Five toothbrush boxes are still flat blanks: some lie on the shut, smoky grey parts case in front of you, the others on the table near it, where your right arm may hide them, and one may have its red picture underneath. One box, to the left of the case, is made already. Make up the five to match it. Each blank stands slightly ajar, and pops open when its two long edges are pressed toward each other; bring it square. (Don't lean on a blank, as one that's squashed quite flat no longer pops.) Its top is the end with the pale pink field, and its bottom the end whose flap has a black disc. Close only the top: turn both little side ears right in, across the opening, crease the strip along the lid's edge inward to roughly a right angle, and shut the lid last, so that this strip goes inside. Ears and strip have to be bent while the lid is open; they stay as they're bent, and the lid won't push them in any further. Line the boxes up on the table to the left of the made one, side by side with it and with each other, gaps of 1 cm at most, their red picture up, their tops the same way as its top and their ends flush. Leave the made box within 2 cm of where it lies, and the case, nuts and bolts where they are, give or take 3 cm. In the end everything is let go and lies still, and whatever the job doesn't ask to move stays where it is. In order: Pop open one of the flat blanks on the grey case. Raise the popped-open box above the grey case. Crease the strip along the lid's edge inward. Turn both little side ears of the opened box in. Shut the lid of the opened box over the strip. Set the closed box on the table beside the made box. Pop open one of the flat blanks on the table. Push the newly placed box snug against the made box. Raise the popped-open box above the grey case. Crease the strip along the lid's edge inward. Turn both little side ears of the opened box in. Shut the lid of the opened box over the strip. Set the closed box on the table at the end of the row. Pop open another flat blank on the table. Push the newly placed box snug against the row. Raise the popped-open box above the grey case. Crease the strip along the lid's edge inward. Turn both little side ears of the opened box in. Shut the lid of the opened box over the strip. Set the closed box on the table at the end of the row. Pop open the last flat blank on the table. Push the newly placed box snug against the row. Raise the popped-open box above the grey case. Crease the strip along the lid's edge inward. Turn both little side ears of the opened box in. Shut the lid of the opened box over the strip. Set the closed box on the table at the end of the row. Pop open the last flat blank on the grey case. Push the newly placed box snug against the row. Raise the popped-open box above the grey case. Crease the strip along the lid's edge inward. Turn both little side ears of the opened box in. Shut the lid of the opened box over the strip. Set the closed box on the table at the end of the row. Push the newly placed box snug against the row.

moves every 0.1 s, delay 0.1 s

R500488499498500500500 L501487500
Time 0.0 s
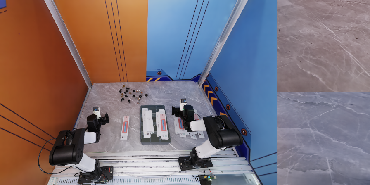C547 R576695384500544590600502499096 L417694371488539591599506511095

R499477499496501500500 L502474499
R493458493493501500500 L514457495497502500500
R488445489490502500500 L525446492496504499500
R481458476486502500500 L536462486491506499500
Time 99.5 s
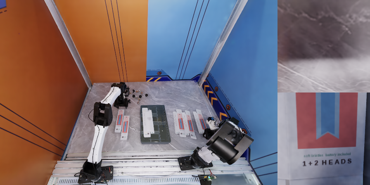C547 R616710329494597525599509489045 L457708392501600498600499495066

hold
hold
R500500500500501501540 L502499501501500499461
R500500500500501501540 L503499501501500499461
R500491500502501500532 L503499500501500499477
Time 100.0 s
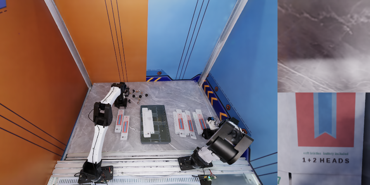C547 R616710329493597525599510489073 L457708392501600498600499495039

R500483500503500499511 L503499500
R500475508508500497506 L503499494
R499471515513500495500 L502499488
R495479527517500494500 L502496481
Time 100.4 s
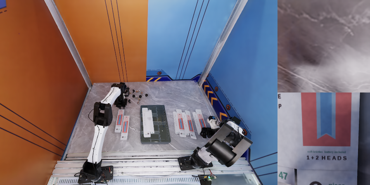C547 R617705330495595529599508489094 L456710391500600497600500495027

R493488533519500494500 L504486482504500499500
R493497530516501496500 L506485488505500499500
R495500527515502497500 L506486490505500499500
R500498526514503496500 L506488490505500499500
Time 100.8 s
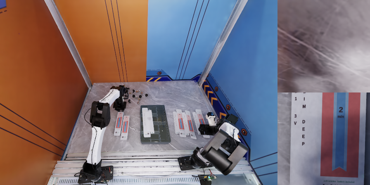C547 R614702338499590543600505492094 L455710384500600495600500495027

R501497526514502495500 L506489487504500499500
R502496520512502496500 L506489489504500499500
R503496513509502497500 L506490491504499499500
R503496508506502497500 L505491491503499499500
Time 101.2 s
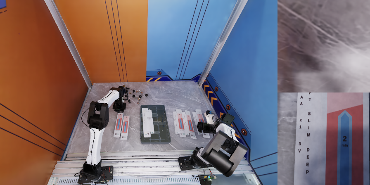C547 R614702343502586552600503492094 L455710381500600496600500494027

R502498505504502498500 L505491490
R500499503503501498500 L505492489
L505492488
L504492487
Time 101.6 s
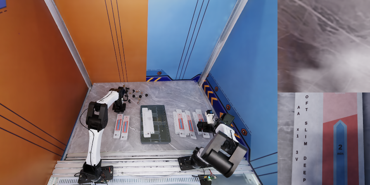C547 R614701345503584554600502491094 L455709379501600498600499495027

L504493489
L504493491
L505494493
L505494494
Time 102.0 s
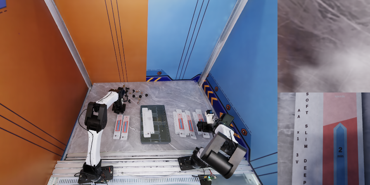C547 R614701345504583556600501490094 L454709378501600498600499495027

L505494493
L505494493
L504494494
L503495498
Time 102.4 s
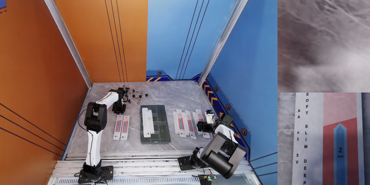C547 R614701345504583556600501491094 L455708376500600498600499495027

L501496500
L500497501
hold
hold
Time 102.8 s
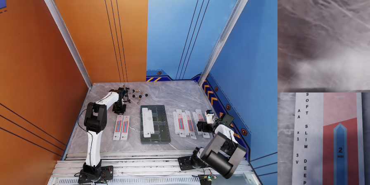C547 R614701345504583556600501491094 L456707376501600499600499495027

hold
L500498499
L500497498
L500498498
hold
L500502499
L500503499
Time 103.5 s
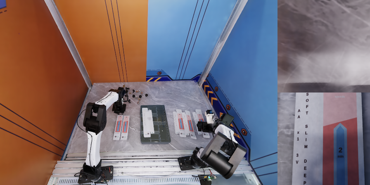C547 R614701345505583556600501490094 L456706376501600499600499495027

L500502499
L500502499
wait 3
R501506505
R502511510 L500501499
R503516514 L500501498
R505516515 L500501497
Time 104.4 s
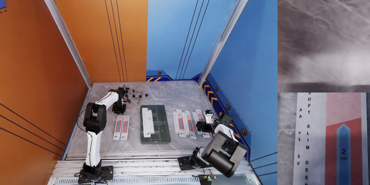C547 R614703346503584555600501492094 L456706375501600499600499495027

R506509512 L500500497
R507506510503502499500 L500499497
R507507508503502499500 L500499498
R505510506 L500499498
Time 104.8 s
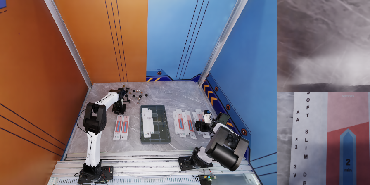C547 R614707348503584554600501492094 L455707375501600499600499495027

R504511505 L500499498
R504508505
R504507505
R504508505
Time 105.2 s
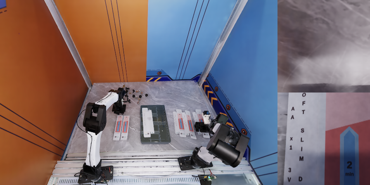C547 R614710349503584554600502492094 L455707375501600499600499495027

R503508504
R503506504
R502505502
R501505500
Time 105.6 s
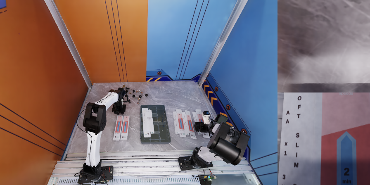C547 R615711350504583556600501491094 L455707375501600499600499495027

R500505499
R500505499
R500505499
R500505498
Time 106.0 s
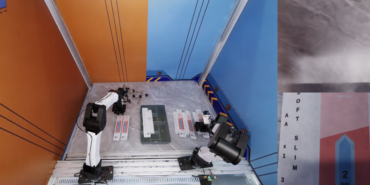C547 R615711350505582557600501491094 L455706375501600499600499495027

R499505497
R499505496
R499505496
R499505496
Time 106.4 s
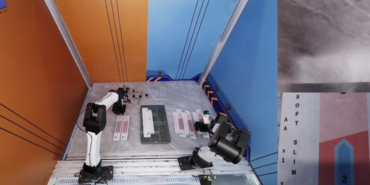C547 R615711351504581558600501491094 L455706374501600498600499495027

R498504496
R498504495497500501500
R498504495497500501500
R498502494497500501460
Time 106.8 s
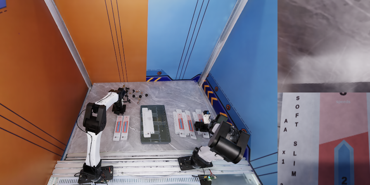C547 R615711351504581558600501491094 L455706374501600498600499495027

R498499493497500501460
R497497490497500501473
R498495487498500501478
R497493486497500501479
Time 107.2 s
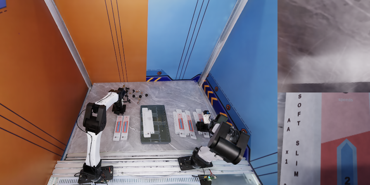C547 R615710351504581559600501492067 L455706374501600498600499495027

R499497484495501501487
R499495492
R500492499
R503492506503499498500
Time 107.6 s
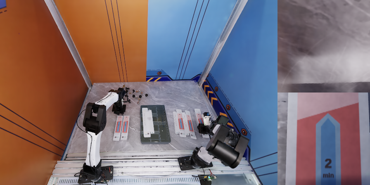C547 R613711346503585553599503490050 L455706374501600498600499495027

R504493509504499498500
R505496510504499498500
R505498511504500498500
R504498510504499498500
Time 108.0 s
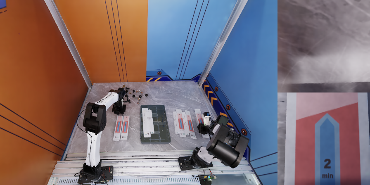C547 R614711346504584553599502490050 L455706374501600498600499495027

R501498507
R501498504
R500498503
R500498502
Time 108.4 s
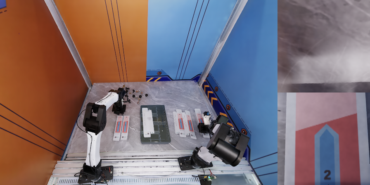C547 R615711348504583555600501491050 L455706374501600498600499495027

R500498502
R500498502
R500498502
R500498502
R500498502
R500498502
R500498502
R500498502
R500498502
R500499502
R500498502
R500498502
R500499501
R500499501
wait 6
R501499501500500500486 L500498504
R501499501500500500486 L500496508
R501499501500500500488 L501492513
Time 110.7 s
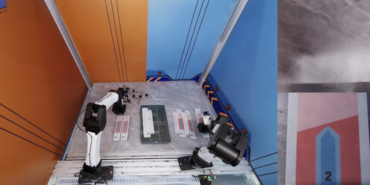C547 R615711348504583555600501491048 L456706375501600499600499495027

R501499501500501500488 L501491513
R501489501500500500488 L500487505496501501500
R501480501501499500490 L498485498494501502500
R501465501502498499490 L497481491492501502500
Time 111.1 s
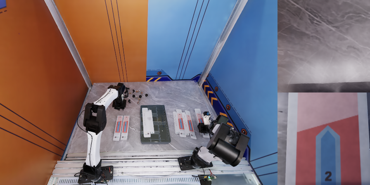C547 R614711348504583555600501491048 L457697381503600506600498495027

R502453502503497499490 L497478489492501502500
R499449501503496499490 L498477485493502500500
R495451498501495500490 L499478481495503499500
R485455495502491499490 L501476475498504496500
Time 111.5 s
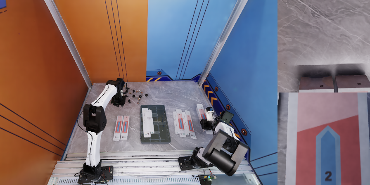C547 R615697351505580560600499494048 L457687381503600506600497495027

R478456494504488499490 L504466473503506493500
R468460496507484497490 L507462470507507491500
R461463498509481496490 L509465472510508489500
R456469500511478495490 L511474475510508489500
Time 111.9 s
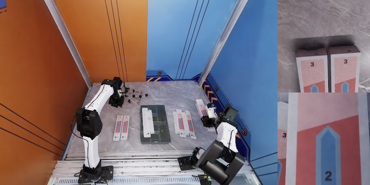C547 R610683350501576565600496504048 L458675372509599509599491491027

R455473501513478494490 L512479479510509488500
R456477502513478494490 L514479483511509488500
R455481501513478494490 L515478483512509488500
R456483501512479494490 L515476483512509487500
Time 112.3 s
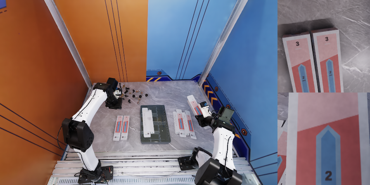C547 R596674352490566574596487525048 L460666363521596518597481484027

R457483502513479494490 L515475482512509487500
R458481503515479493490 L516475482512509487500
R460480505515480493490 L516476482512509488500
R460478505516480493490 L516476482513510488500
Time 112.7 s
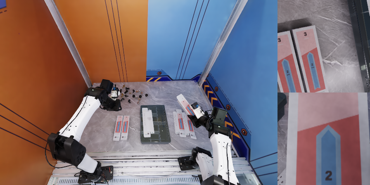C547 R581669352475558578587478544048 L462657355534590528593472476027

R461476506517481492490 L517475482513510487500
R462476506518482492490 L517475482513510487500
R463477506517482492490 L518474483513510487500
R465476508518483492490 L518474483513510487500
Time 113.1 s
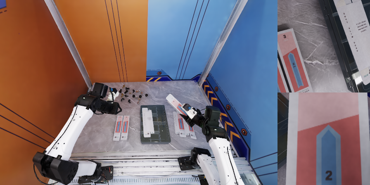C547 R566663352459548578572465560048 L465648347547581536587465466027

R467475509519484492490 L518474483512510488500
R466475510519484492490 L517473483513510488500
R466474510519485492490 L517473483513510487500
R466473510520485492490 L517473482513510487500
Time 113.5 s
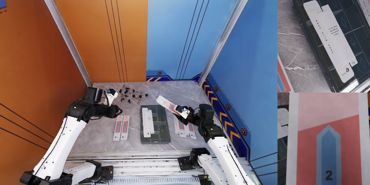C547 R553658353444540572555453569048 L468639340558570542580460455027

R466468511522485492490 L517472482513510487500
R465463511523485493490 L518471483513509487500
R464459512524484493490 L517471483512509487500
R463459511525484494490 L518470484512509487500
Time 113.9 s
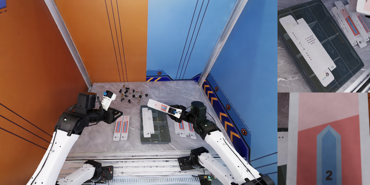C547 R540655354432536563536441573048 L471631331569557545571457444027

R465461511524484495490 L517471486512508487500
R475467508520489497490 L515479492509506490500
R478468507518490498490 L518485499507505491500
R480470505516490498490 L520489504506504493500
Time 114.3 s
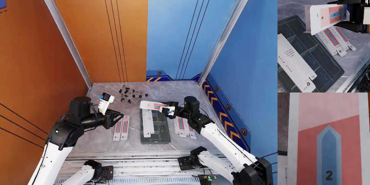C547 R529650356424532556520430568048 L475623324578544545563456435027

R479471504515490498490 L522492507506504494500
R482474504514491499490 L518492509506502494500
R487478503512494499490 L513492510506500495500
R490480503510495500490 L511494512505499497500
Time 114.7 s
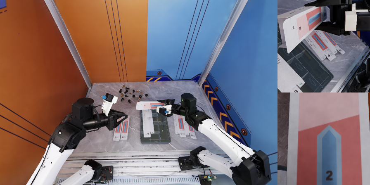C547 R523646357419530550511424564048 L480622323582539542557455431027

R491480503509496500490 L511496513504499498500
R491479503509496500490 L512498515504499498500
R490480503509496500490 L512501516503499499500
R490481503509496500490 L513502516503499499500
